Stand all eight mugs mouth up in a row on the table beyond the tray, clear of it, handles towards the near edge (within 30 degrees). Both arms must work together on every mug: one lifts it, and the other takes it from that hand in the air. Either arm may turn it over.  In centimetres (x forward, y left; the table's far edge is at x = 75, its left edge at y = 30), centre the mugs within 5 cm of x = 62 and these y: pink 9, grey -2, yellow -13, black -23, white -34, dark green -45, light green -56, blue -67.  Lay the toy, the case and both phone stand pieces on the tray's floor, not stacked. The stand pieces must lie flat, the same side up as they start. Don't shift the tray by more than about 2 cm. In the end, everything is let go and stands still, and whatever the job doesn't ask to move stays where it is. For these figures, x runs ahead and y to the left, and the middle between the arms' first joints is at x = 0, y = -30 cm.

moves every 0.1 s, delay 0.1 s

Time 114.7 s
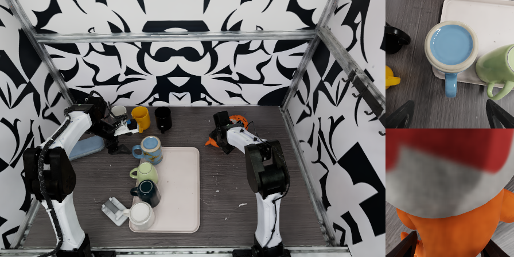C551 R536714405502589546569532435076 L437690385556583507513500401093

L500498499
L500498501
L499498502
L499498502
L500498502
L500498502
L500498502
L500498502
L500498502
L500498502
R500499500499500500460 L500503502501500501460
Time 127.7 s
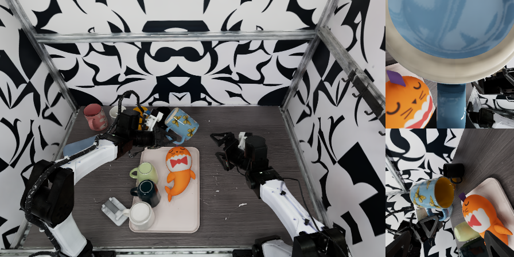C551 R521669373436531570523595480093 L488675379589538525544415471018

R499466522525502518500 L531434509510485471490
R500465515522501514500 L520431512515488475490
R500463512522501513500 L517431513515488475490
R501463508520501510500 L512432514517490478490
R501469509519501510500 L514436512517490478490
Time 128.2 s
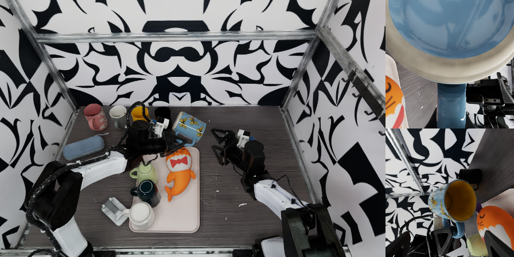C551 R520666379435510575508599494093 L496674378589528536534406489018

R501474508517501510500 L515440508517491479490
R501476507516502509500 L516443506516492480490
R502476505515502509500 L514445507516492480490
R503474503515502507500 L510445510517493482490
R503476503514502507500 L509447510517493482490
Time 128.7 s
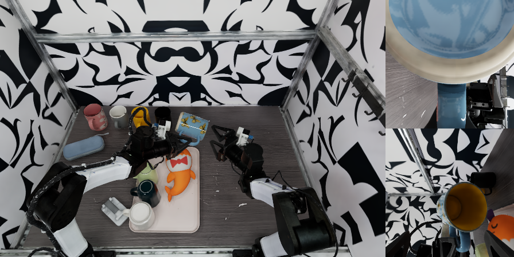C551 R520665382435498576500600503093 L501672377589521541525403496018

R502478503514502507500 L509449510516492482490
R502481504513502507500 L510449508516492482490
R502482502511502506500 L508449507517494484490
R502481499510502504500 L505448508518496485490
R502480497509502503500 L502446509520496486490
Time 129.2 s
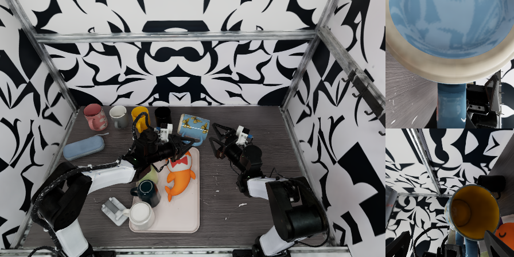C551 R520664384436490577495599509093 L503673377587518546520402501018

R502482497508501503500 L501446509521497487490
R502484498507501502500 L502447508520497488490
R502485498507501502500 L502448508520498488490
R502488498506501501500 L502449507520498488490
R502491498505501501500 L503452506519499489490
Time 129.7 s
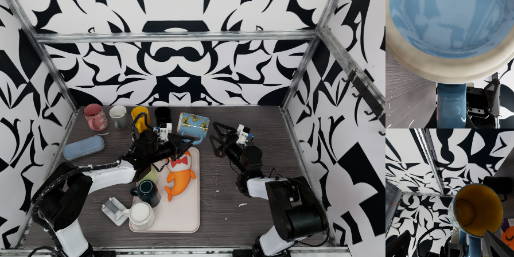C551 R520661384437485576493599514093 L503670378586515549517402499018

R501495499 L503456504517499490490
R501497500 L503462503514500492490
L502468502512500493490
L502475501509501494490
L501483499506501496490
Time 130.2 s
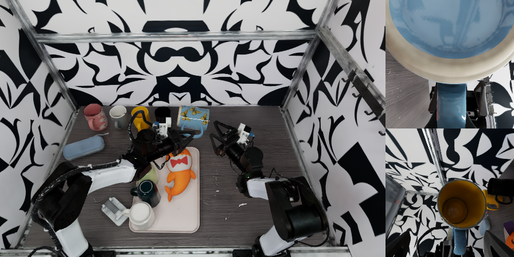C551 R520659383438482576493598517093 L504662379586503550511401487018

L500490499503501498490
L500496499
hold
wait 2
R490501502
R480501504
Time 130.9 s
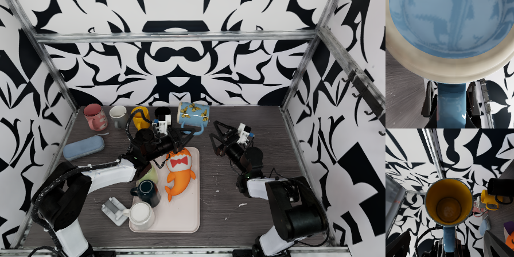C551 R520659383438482576492598517093 L504659380586500550509402484018

R470499511
R468497519
R479496519
R488496521500503499500
R493497522499503499500
